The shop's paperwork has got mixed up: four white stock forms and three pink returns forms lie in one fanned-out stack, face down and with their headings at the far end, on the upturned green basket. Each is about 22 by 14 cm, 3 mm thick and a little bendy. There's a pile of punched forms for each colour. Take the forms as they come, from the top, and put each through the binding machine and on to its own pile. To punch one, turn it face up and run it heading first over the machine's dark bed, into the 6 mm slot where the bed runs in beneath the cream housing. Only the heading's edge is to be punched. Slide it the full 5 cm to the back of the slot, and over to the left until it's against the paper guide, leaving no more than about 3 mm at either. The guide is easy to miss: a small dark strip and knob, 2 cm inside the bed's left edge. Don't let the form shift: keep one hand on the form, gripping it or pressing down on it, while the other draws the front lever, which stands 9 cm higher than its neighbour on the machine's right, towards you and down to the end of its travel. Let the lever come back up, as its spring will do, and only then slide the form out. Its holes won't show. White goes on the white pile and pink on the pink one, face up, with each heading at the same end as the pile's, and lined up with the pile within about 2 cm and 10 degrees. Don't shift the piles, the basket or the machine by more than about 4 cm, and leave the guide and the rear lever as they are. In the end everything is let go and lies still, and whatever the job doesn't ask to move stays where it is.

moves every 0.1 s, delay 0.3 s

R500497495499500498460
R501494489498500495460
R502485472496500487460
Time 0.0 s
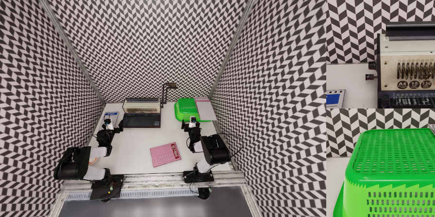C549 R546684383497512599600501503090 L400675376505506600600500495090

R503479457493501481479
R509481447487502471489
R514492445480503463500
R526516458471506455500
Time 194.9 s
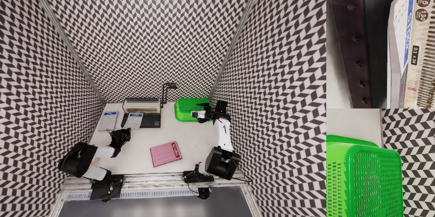C549 R555652382453553571501420560089 L424695370517537592501407537003

L479449483491496503499
L462461488490497504499
L449472492490498504499
L440485494492501504499
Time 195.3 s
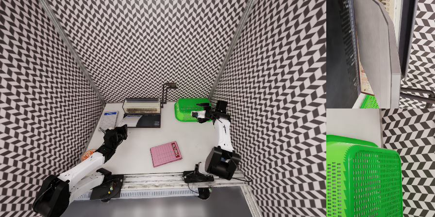C549 R555652382453553571501420560089 L423669364515527595497404528003

L442488497495505503499
L442492500499508502499
L444493504503510501499
L454494513505512501499
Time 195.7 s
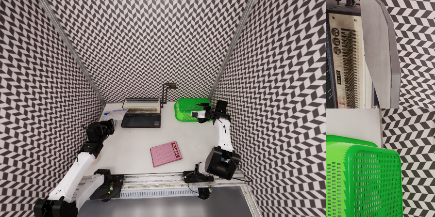C549 R555652382453553571501420560089 L399654364500530595494405530003

L465491520507514501499
L482485531509514503499
L492478537511513504499
L497478541510510505499
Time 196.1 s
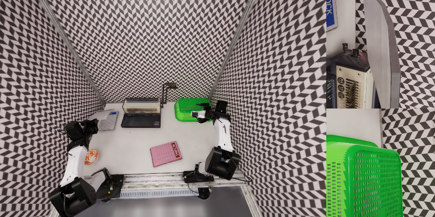C549 R555652382453553571501420560089 L372655365495533594490406533003

L497482543508507504499
L497484544506506504499
L498486544505505503499
L497492540505503503499
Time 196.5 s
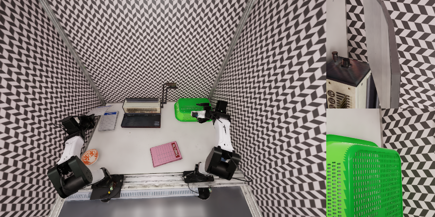C549 R555652382454553571501420560089 L363655378502530595492405530003

L497499536504502502499
L500513527504502501499
L503523521504502501499
L506534511504502501499
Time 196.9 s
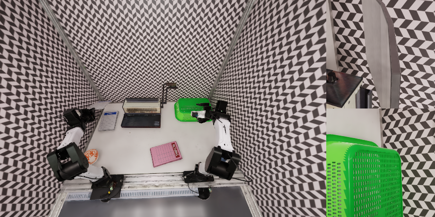C549 R555652382454553571501420560089 L360654390504528596494404529003

L509544504503502501499
L510549494501502501499
L511545488500502501499
L510539479498503502499
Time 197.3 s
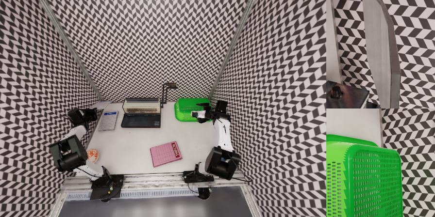C549 R555652382454553571501420560089 L358664396504528596494404528003

L510536473496503502499
L509541471493503502499
L510545471491504501499
L511543478491505501499
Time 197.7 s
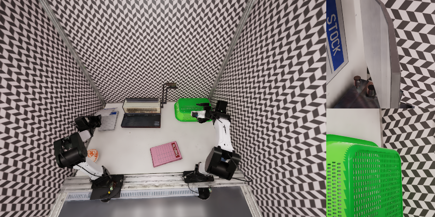C549 R555652382454553571501420560089 L360681391504533594493406534003

L511544483492505501499
L511541487493505500499
L512536489495504500499
L510523492498504500499
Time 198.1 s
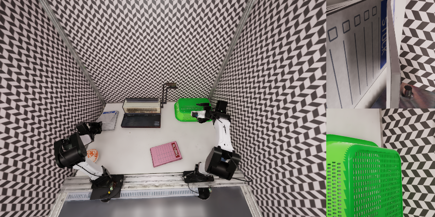C549 R555652382454553571501420560089 L360694383503543590493410543003

L509515494500503501499
L509509495500503500499
L509507495
L509507495499503499499
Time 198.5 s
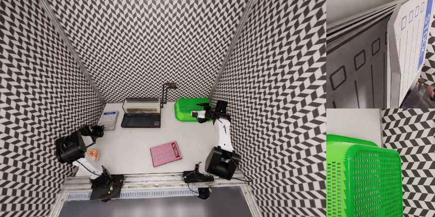C549 R555652382454553571501420560089 L361704381505548588493412548003

L510507495499503499499
L510507495499503499499
L510508495499503499499
L509507495499503498499
L508505497
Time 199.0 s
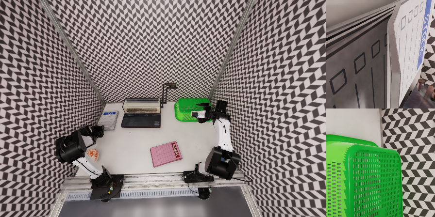C549 R555652382454553571501420560089 L361704380504547588495412547003

L506503499
L504502499
L503502499
L502502499
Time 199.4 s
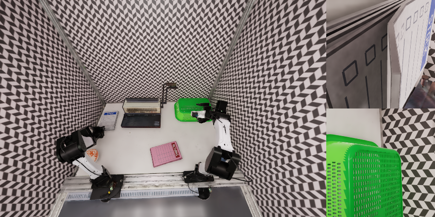C549 R555652382454553571501420560089 L362705379506547588495412547003

L502502499
L501501500
hold
hold
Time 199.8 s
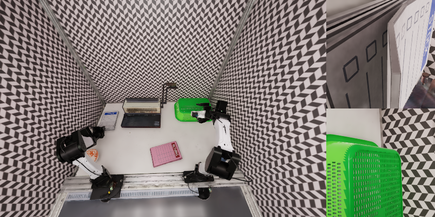C549 R555652382454553571501420560089 L363705379507547588495412547003

hold
L500500500499499500521
L500500500499499500521
L499498500498499500515
L498495502498499501500
L498491500491499501500
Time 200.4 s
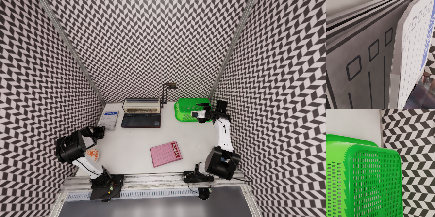C549 R555652382454553571501420560089 L363706379507548588494412548014

L497486500485499501500
L499478495479499501509
L502476486474500501509
L505466477479500501500
